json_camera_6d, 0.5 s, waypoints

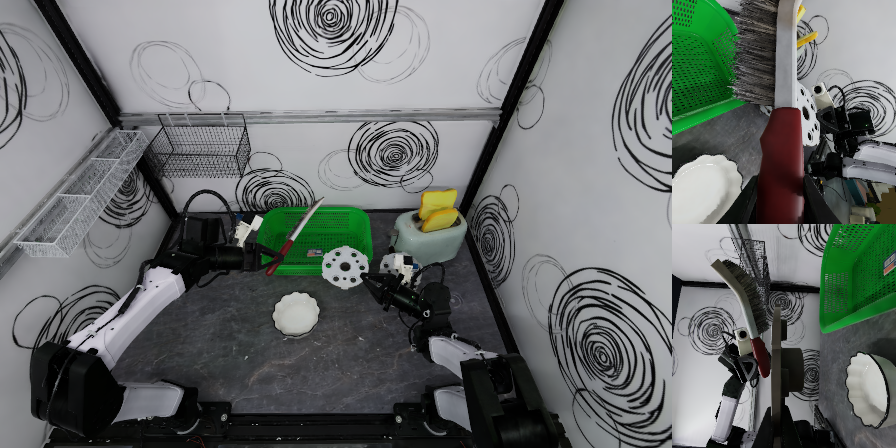R 74 138 779, -85 -42 32, -2 63 78, 6. L -150 88 762, 89 6 45, 45 -18 -87, 31. Camera 882, -1 -67 -74
{"right": {"position": [0.074, 0.138, 0.779], "rotation": [0.523, -0.656, 0.544, -0.020, 0.629, 0.777], "gripper": 0.006}, "left": {"position": [-0.150, 0.088, 0.762], "rotation": [-0.025, -0.981, 0.191, 0.449, -0.182, -0.875], "gripper": 0.031}}

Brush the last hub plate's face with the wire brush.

{"right": {"position": [0.175, 0.133, 0.797], "rotation": [0.620, -0.584, 0.525, -0.007, 0.665, 0.747], "gripper": 0.000}, "left": {"position": [-0.152, 0.047, 0.870], "rotation": [0.511, -0.859, -0.036, 0.538, 0.353, -0.766], "gripper": 0.000}}
